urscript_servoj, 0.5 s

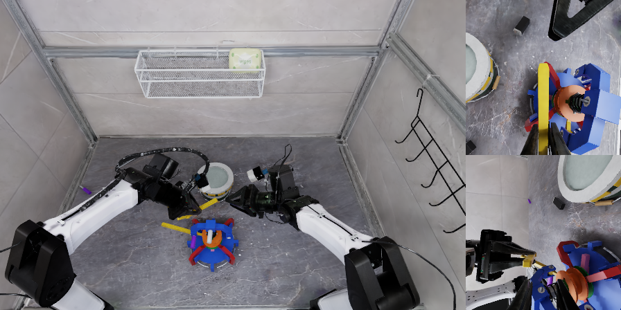R joints 22 82 47 -3 -46 53, 299 -58 175, 24 87 -43, 2 -45 -89, 25. L joints -29 92 72 -45 31 37, 288 52 155, 6 -63 -77, -96 -26 14, 9. Camera -120 -51 885, 65 -1 -76, -2 -100 0
servoj([0.3868, 1.4250, 0.8224, -0.0444, -0.8039, 0.9226]) # right
rq_move(183) # right
servoj([-0.4978, 1.6118, 1.2589, -0.7827, 0.5492, 0.6410]) # left
rq_move(231) # left

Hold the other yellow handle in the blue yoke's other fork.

rq_move(179) # right
servoj([-0.5469, 1.6500, 1.2464, -0.6478, 0.5296, 0.5843]) # left
rq_move(255) # left
